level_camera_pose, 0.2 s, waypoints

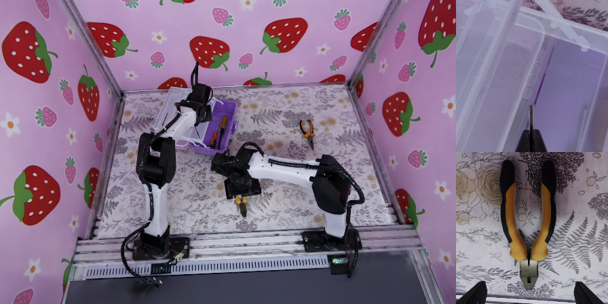R 30 894 332, 1 100 -1, 99 -1 15, 74. L -142 880 683, -7 83 56, 99 1 12, 3. Camera 971, -2 87 49, 100 3 0
R508724333501600499599499515074 L465720421493583556599501512003

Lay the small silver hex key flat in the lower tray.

R508725333502600498599498515074 L465720421493583556599500512017
